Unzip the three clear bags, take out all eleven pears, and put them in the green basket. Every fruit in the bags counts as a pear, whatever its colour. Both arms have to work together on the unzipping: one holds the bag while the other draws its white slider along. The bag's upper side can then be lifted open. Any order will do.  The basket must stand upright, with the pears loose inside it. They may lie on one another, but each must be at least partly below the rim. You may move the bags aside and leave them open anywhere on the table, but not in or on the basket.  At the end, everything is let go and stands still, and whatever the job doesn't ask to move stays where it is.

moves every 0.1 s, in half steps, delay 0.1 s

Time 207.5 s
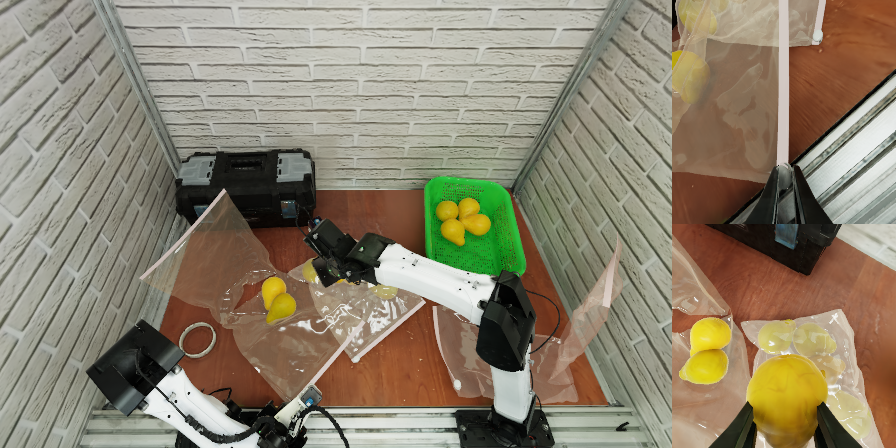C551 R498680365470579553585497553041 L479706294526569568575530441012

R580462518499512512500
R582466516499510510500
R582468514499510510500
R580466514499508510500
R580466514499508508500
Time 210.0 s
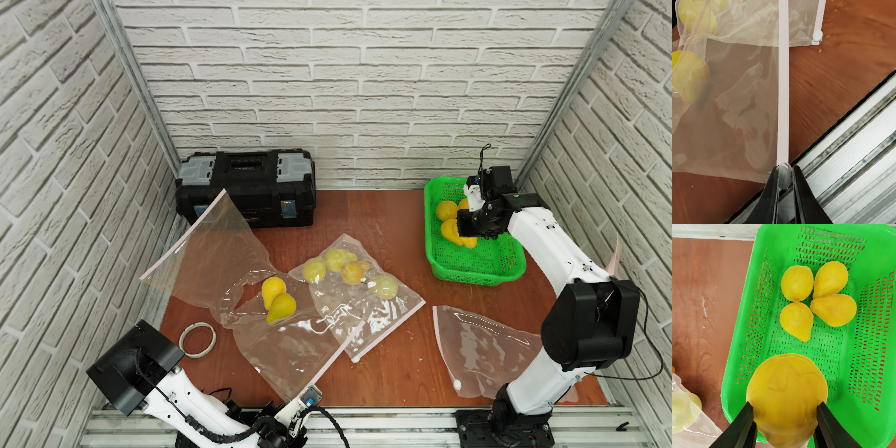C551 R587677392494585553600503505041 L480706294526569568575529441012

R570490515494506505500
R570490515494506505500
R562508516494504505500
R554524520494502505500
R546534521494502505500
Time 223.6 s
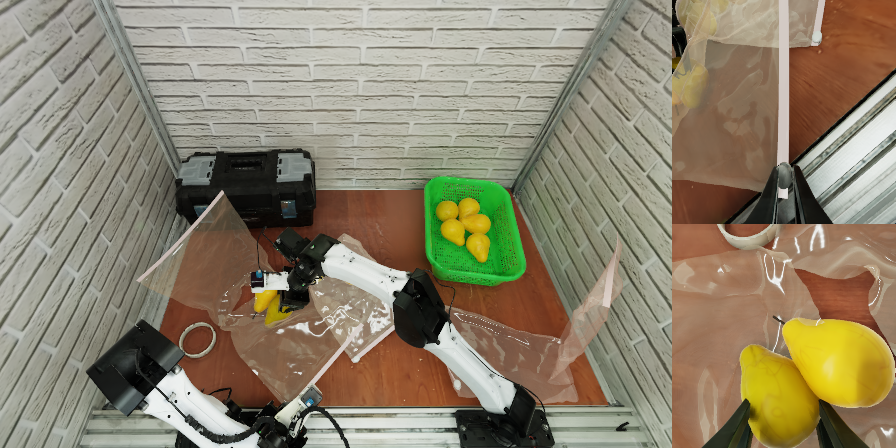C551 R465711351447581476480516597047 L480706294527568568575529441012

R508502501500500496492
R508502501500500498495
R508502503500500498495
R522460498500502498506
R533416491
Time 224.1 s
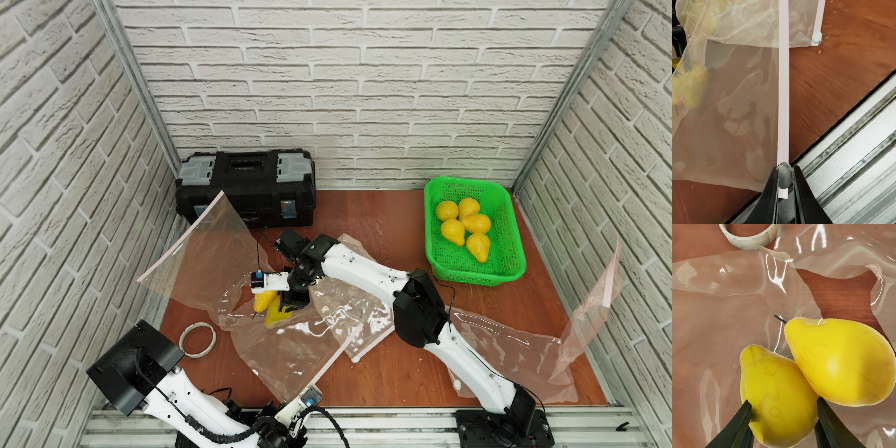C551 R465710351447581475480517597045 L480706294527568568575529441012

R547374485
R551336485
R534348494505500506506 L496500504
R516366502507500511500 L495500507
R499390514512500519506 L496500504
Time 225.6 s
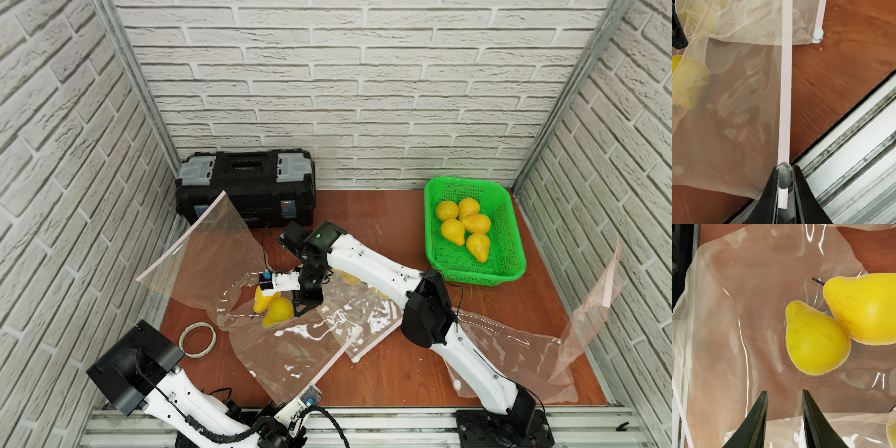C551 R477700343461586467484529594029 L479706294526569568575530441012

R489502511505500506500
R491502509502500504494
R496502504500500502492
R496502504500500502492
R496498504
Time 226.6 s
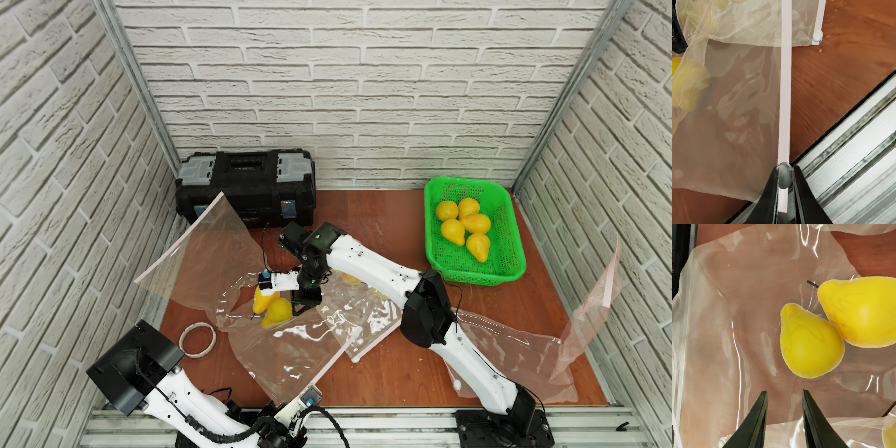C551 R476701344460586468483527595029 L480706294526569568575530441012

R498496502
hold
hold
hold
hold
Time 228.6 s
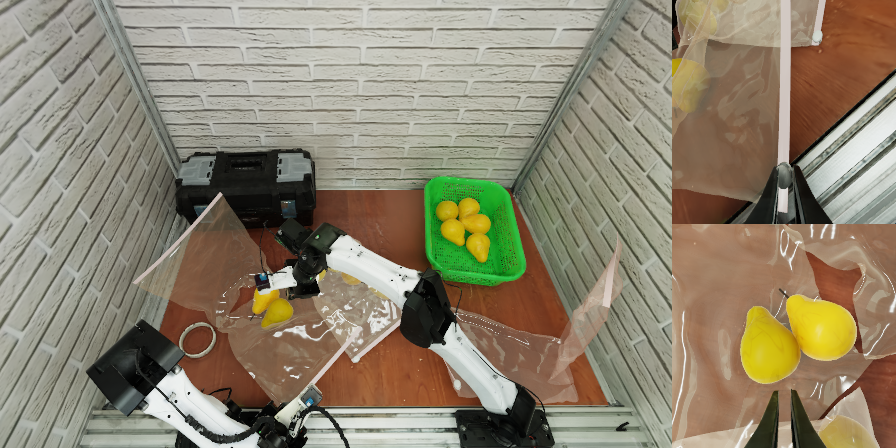C551 R472704354458590486462497592007 L480706294527569568575529441012

R461472568560476520495
R454478565554480520500
R450486558548484521500
R452496539536490516500
R456510523523496512500
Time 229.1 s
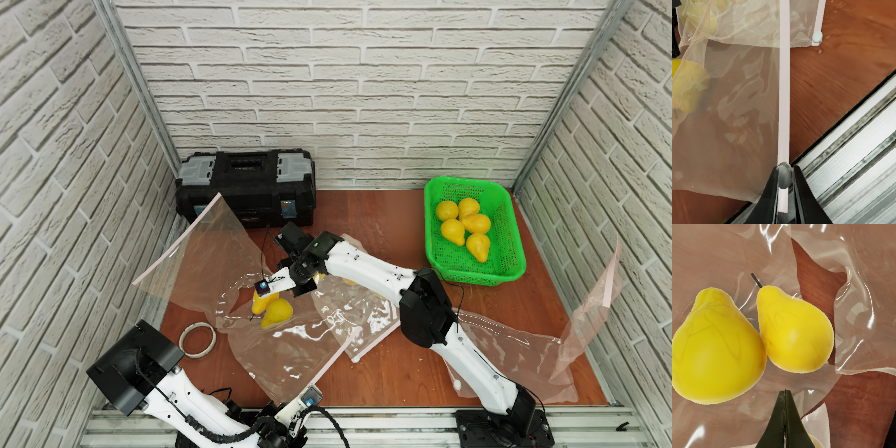C551 R466708363452588501452472583000 L480706294527568568575530441012

R458514504517498506500
R461522490510500503500
R458520478508500501500
R456520468506502499500
R454508469506504501500
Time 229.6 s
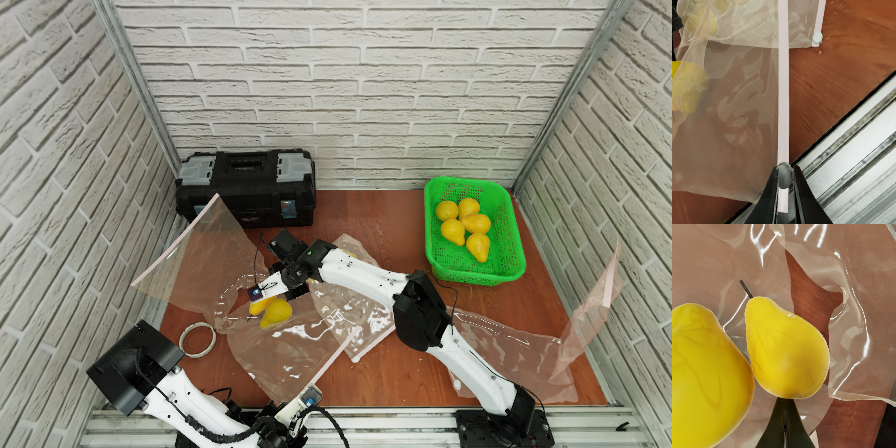C551 R460712360450587503449468580000 L480706294527568568575529441012

R455496471506506503500
R455492471506508503500
R457494470504508502500
R486478481504508500500
R513462493502508500500
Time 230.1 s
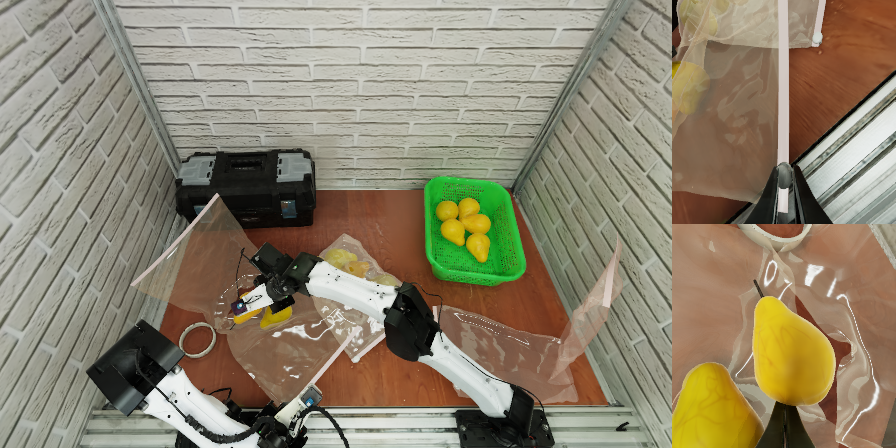C551 R451711353448585504449465579000 L480706294527568568575529441012

R540448502502510498500
R547418505502510502500
R548406501496520504500
R552412499488530503500
R552428493482534502540
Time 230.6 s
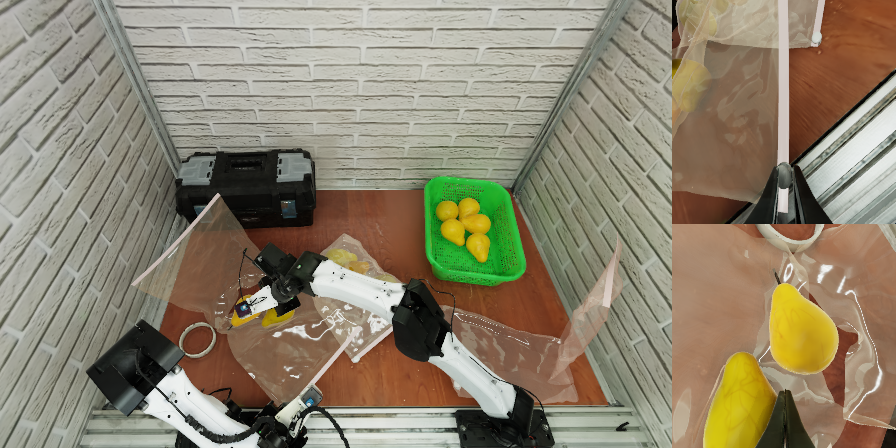C551 R459706350452588502452471583000 L480706294527568568575529441012

R547442489480534500540
R543452487480532500540
R529460491486524501530
R525460491488520503522
R521456494492518505508
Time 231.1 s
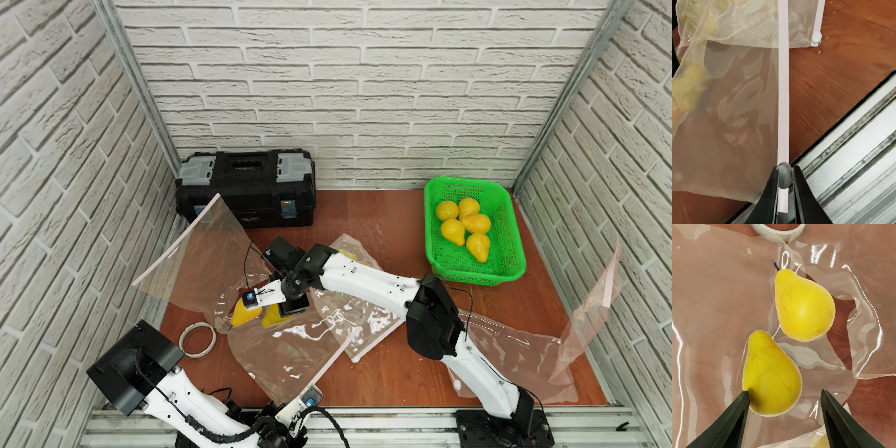C551 R465702348455589500464482592069 L480706294527568568575529441012

R525456491492518503500
R523454490492516503500
R521456492492516503500
R521456492492516505500
R521460492494514505500
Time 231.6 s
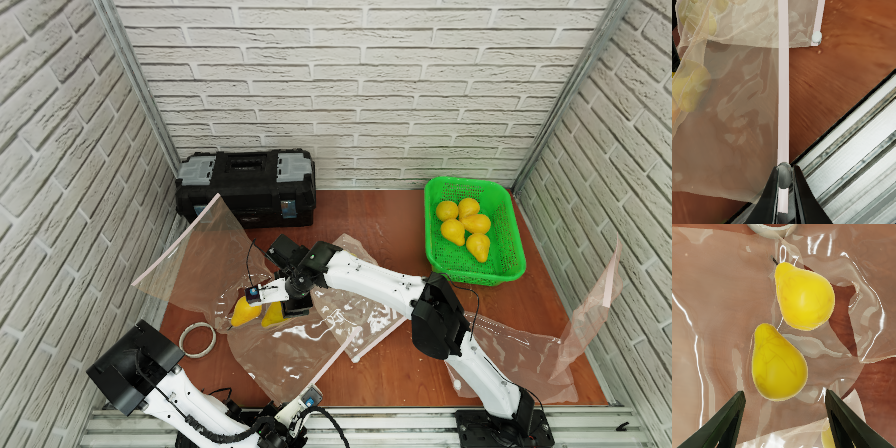C551 R469700347456590498471488595069 L480706294527568568575529441012

R517462494496510504500
R510464495498508504500
R506466497501506506500
R504466498501504506500
R506466499501504506500
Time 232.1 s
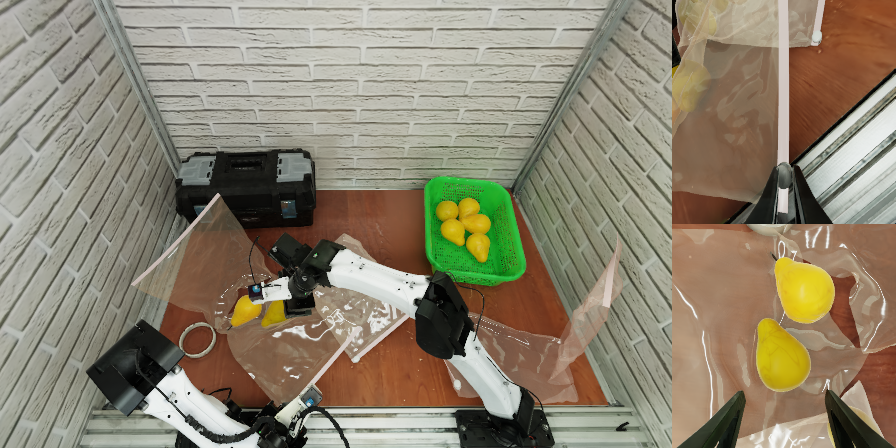C551 R470700347456590497474490596069 L480706294527569568575530441012

R504466500503504506500
R504468500502504504500
R500476502
R500488504
hold
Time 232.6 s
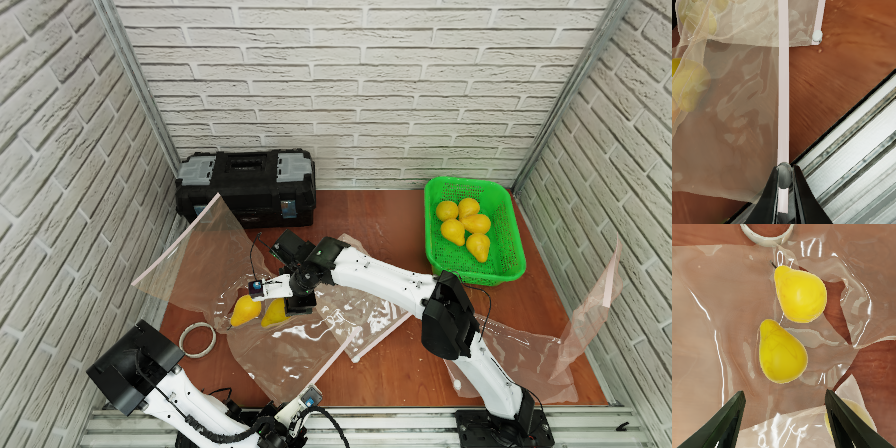C551 R471695346454589498476490597069 L480706294526569568575530441012

hold
hold
hold
hold
hold
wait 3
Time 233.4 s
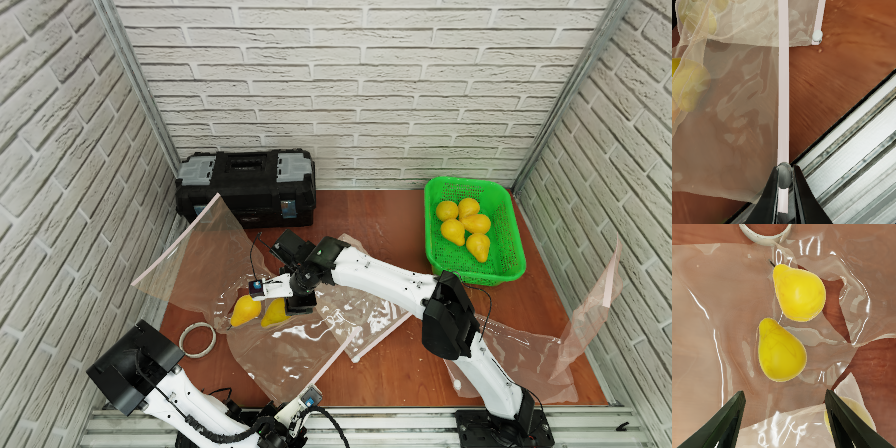C551 R471695346454589499476489597069 L480706294526569568575530441012

R490518505506488501500
R485536508510478499500
R479550508512476499500
R475564509510478499500
R475570509506484497500
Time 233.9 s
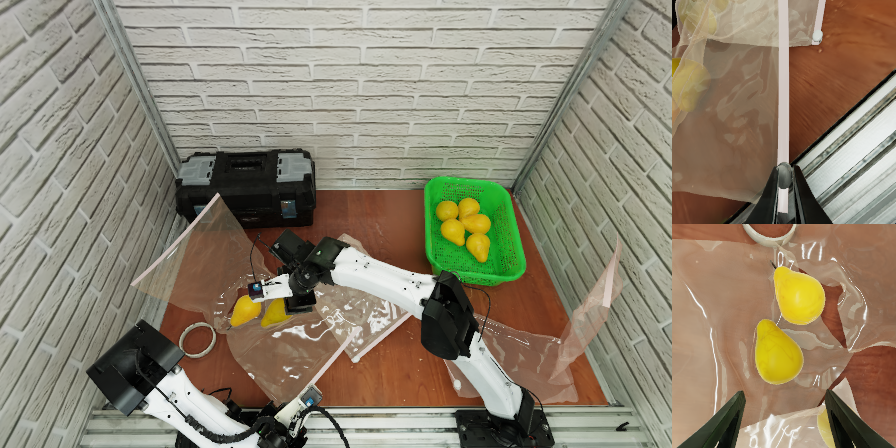C551 R469697348454589499469485594069 L480706294526569568575530441012

R475568509504490498500
R473554515502494500500
R468538521
R466532524
R472536523
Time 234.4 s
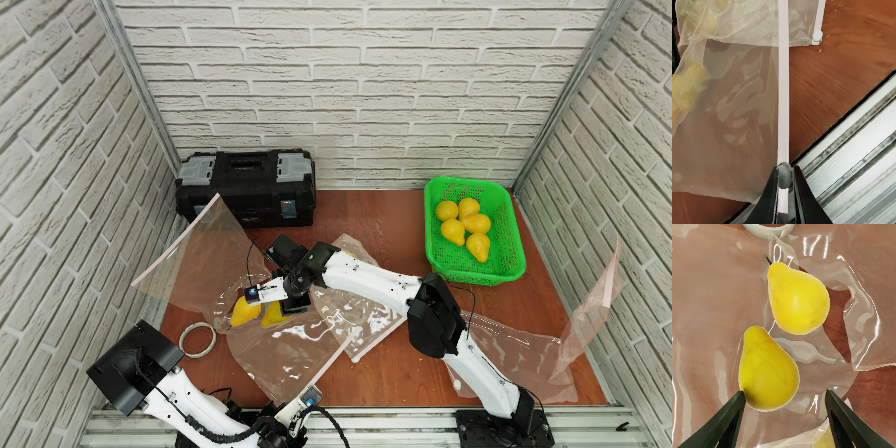C551 R465702351453588500467482593069 L480706294526569568575530441012

R483554510497496492500
R490570499495496490500
R493580495495496488500
R493588495495496488500
R496580496495496490500
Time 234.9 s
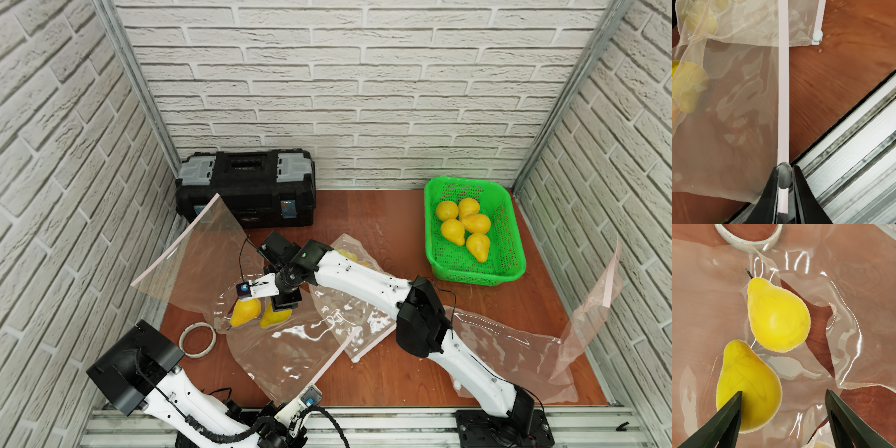C551 R459703354450587502467479592069 L480706294526569568575530441012

R505578493493498489500
R509576491493498487495
R511574491493498487495
R511574493495498486492
R511572493495498486495
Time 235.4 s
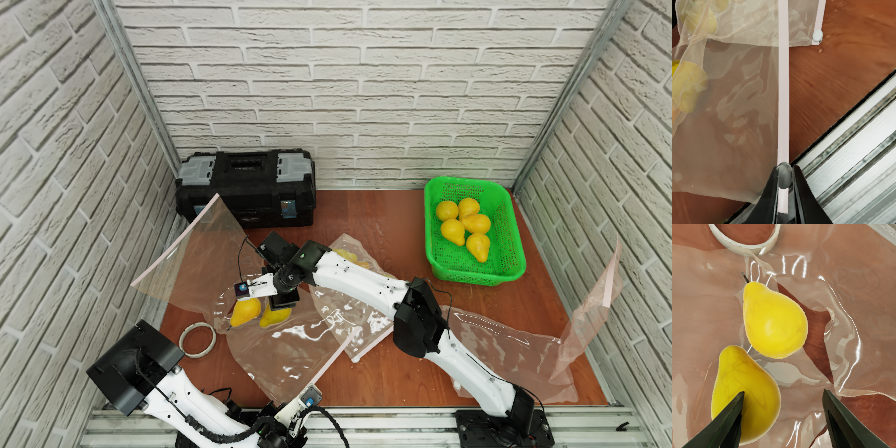C551 R458704354449586501467479592063 L480706294526569568575529441012

R513570493495498486500
R517566492494498484500
R521564492494500483500
R527562489494500481500
R531562489494500479500
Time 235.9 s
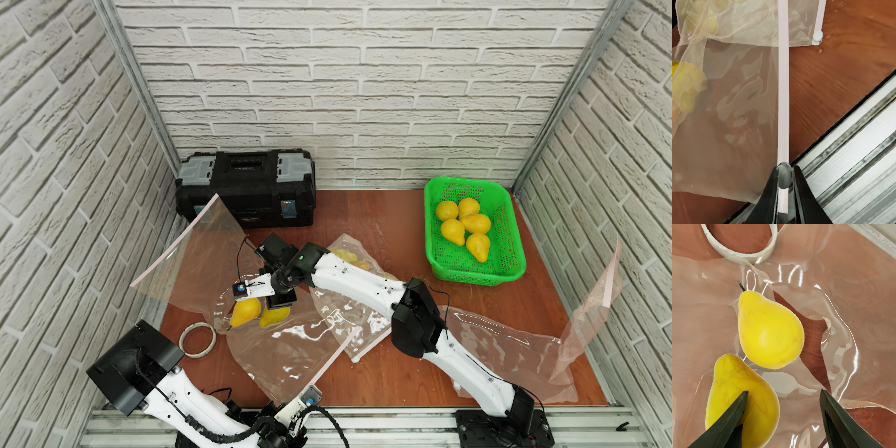C551 R455705355446584501467477592060 L480706294526569568575529441012

R533562487492500479500
R533562487492500479495
R533562487492500479495
R533562487494500479492
R533560487494500479492
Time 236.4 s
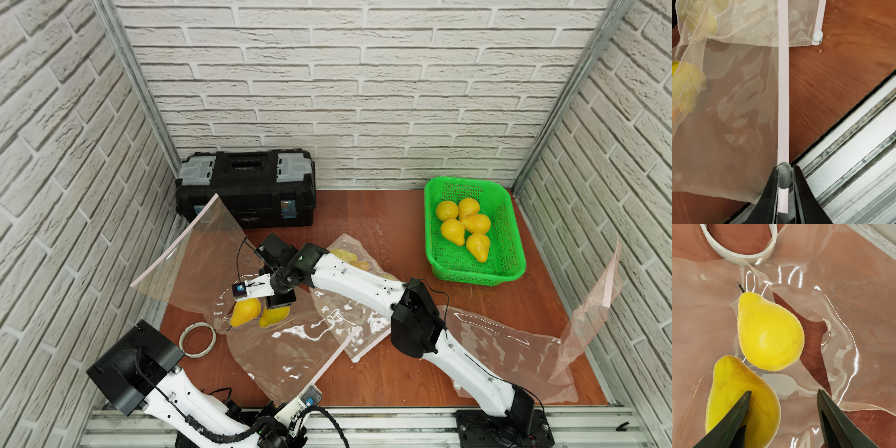C551 R455706355446584501467477592053 L480706294526569568575529441012

R535558488492500479492
R535554488494500479492
R535552488494500479492
R533552489494500479492
R535550488494500479492
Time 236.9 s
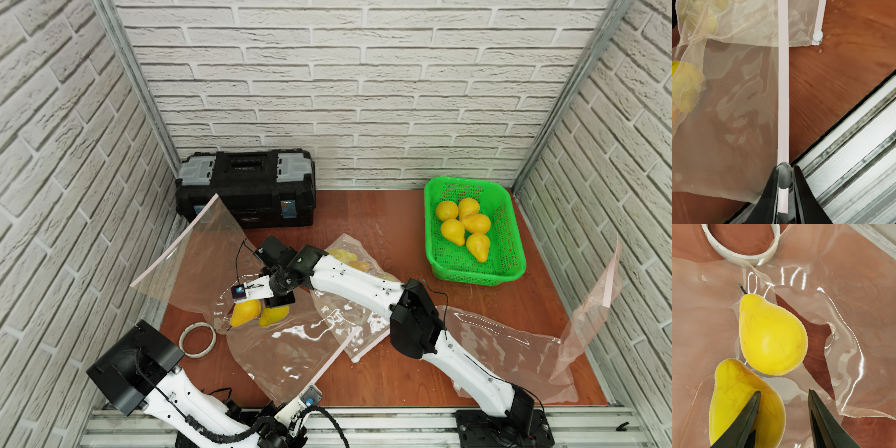C551 R454707354446584501466477591037 L480706294526569568575529441012

R533548489494500479492
R535546488494500479495
R535546488494500481500
R537544486492500481500
R531534485490500485500
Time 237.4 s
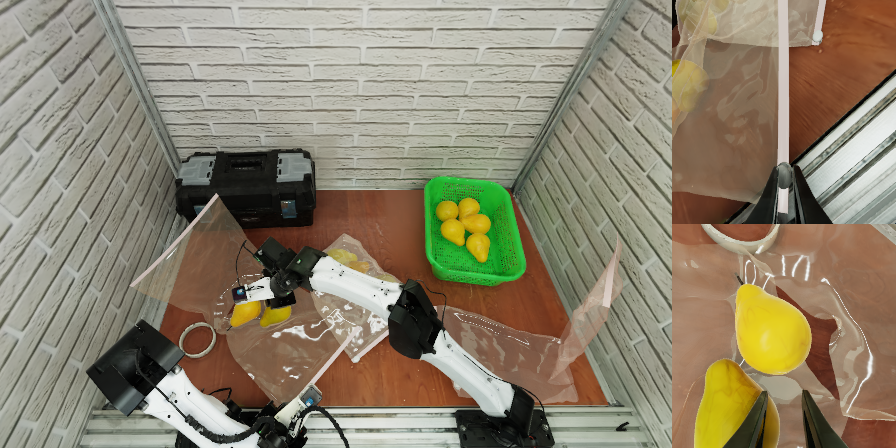C551 R456710355449586502466477591029 L480706294527569568575529441012

R524522483491500487500
R531518493491500487500
R540512502493500489500
R545510511493500491500
R548506517493500491500
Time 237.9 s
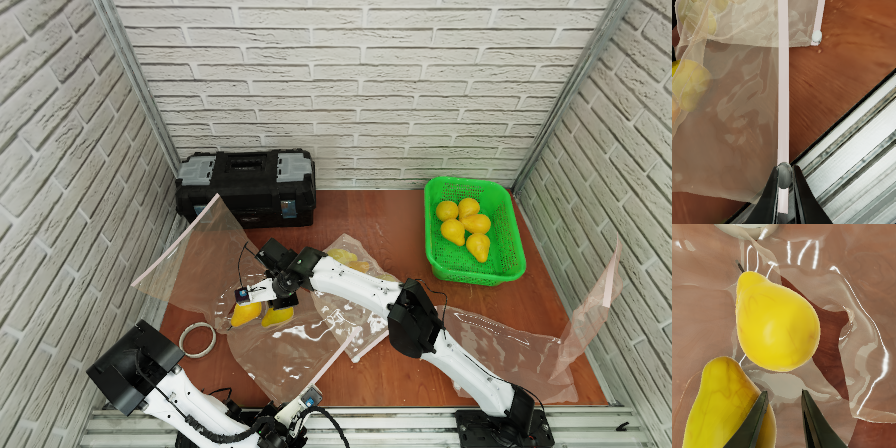C551 R457711355450587501465479591029 L480706294527569568575529440012

R548504521493500491500
R546500521495500492500
R535496510495498494500
R520488500 L496500502
R521438490 L496500502
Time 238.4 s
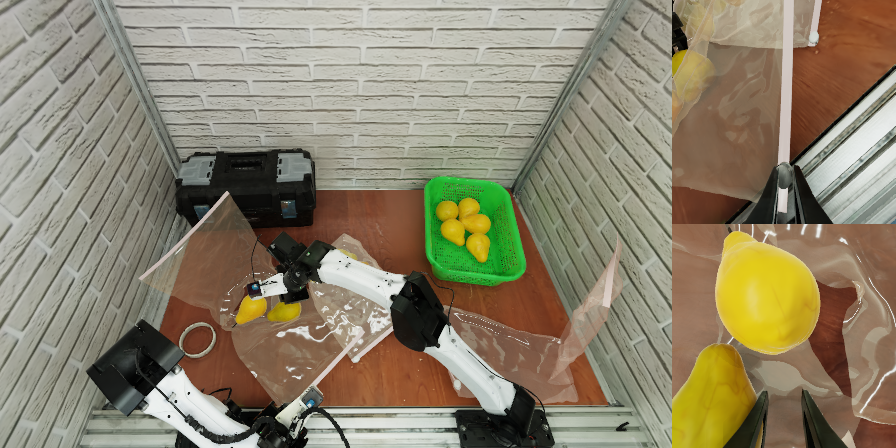C551 R464714359453588499465482592029 L480706293528569567574529440012

R533396485 L496500502
R544354479 L496500502
R530356481 L492500505
R518322480503498512500 L491500507
R500336480506496517500 L489500507
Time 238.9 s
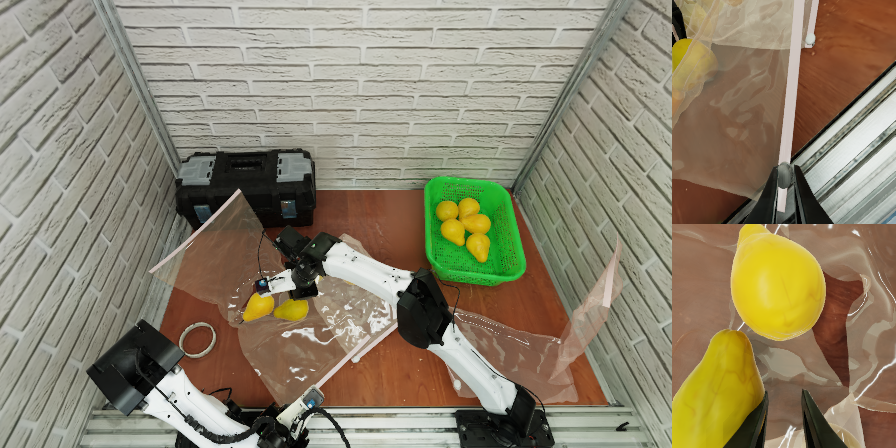C551 R472709359462592497466489593029 L481706293529569567575528439013

R490356483508496519500 L491500507502498504507
R481382490510496523500 L494500505
R468390499513496527500
R459386508517496532500 L508502495
R457384511517496532500 L510502495
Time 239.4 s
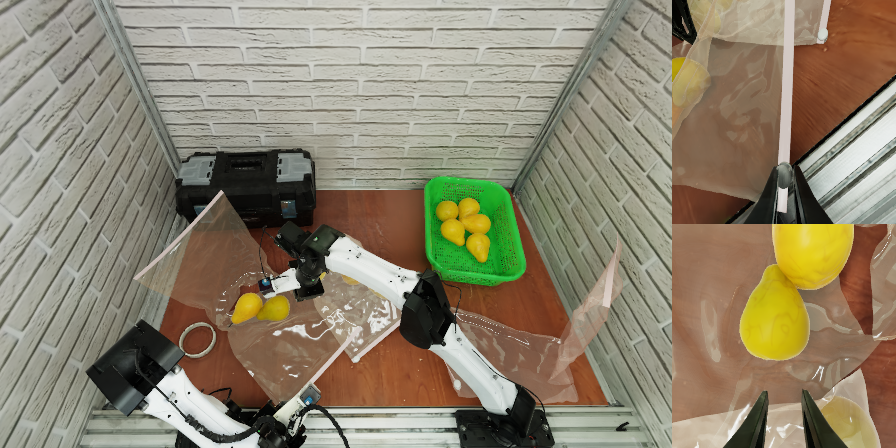C551 R477704355468594492465495593029 L479706294525569568575531442012

R459388512517498532500 L510502495
R461402512515498531500 L510502495
R473430509510498521500 L510502495
R483468508505500512500 L510500495
R492502505 L508500495
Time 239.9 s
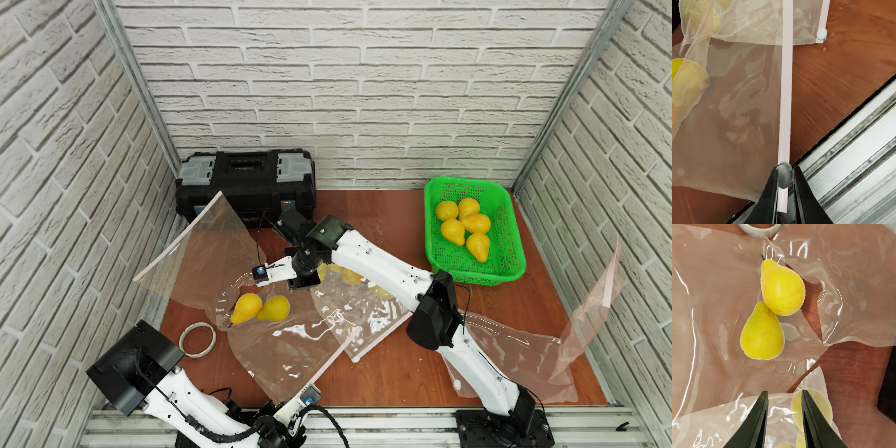C551 R471688357453588500465482592029 L479706294525569568575530441012

R502526500 L506500497
R504528498495500494500 L504500498
R504526498495500494500
R502520500
R502520500
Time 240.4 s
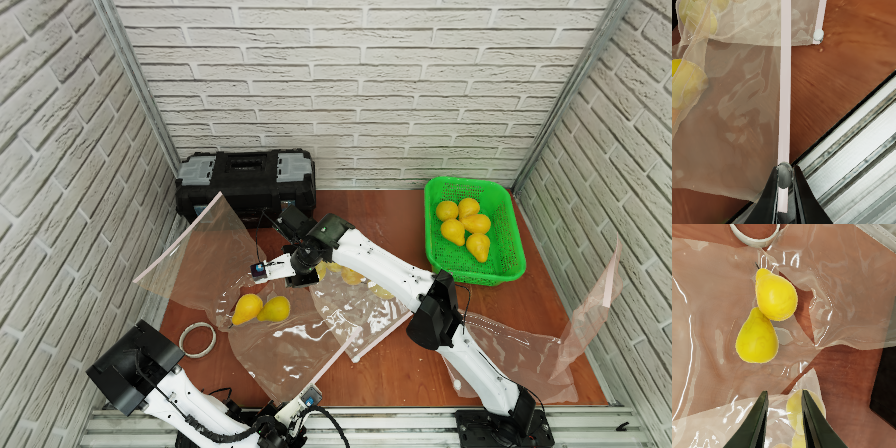C551 R471688357453588500465482592029 L479706294526569568575530441012

R502518500
R504510500
hold
R502494500
R500494502
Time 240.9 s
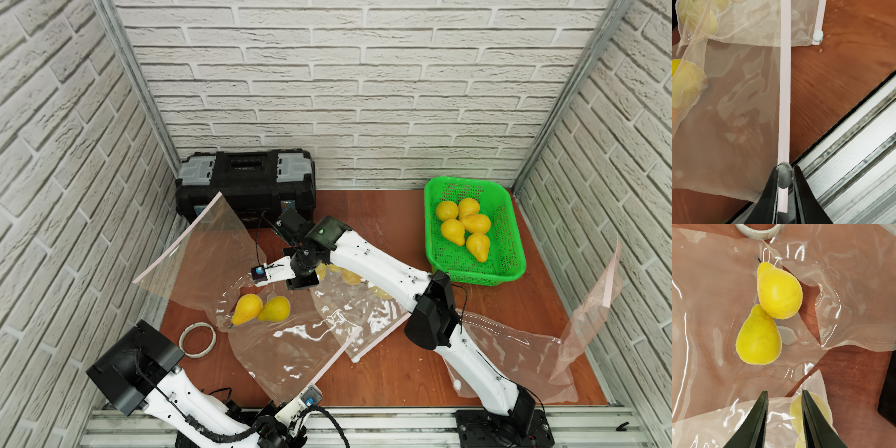C551 R471691357455589498464484592029 L479706294526569568575530441012

R500494502
hold
R502506500
R502506500
R502506500
R502506500
R502506500
R501514490492516499540
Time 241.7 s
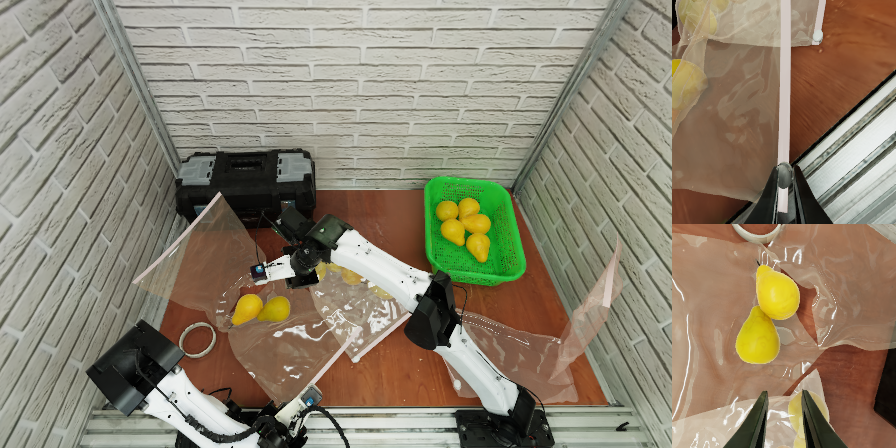C551 R471690357455589499465483592029 L480706294526569568575530441012

R498522482486530499540
R494518477480544500521
R483486476485550508500
R476466480489554511500
R480470482487556509500
